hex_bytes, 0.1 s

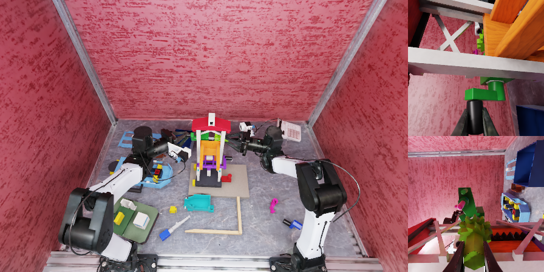R 101 672 549, -97 1 25, 0 100 -1, 21. L -72 636 538, 79 15 60, -1 97 -23, 17. Camera 898, 0 76 65, 100 -1 0

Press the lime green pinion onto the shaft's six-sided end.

800800820800800800FFF800800800800800800FFF
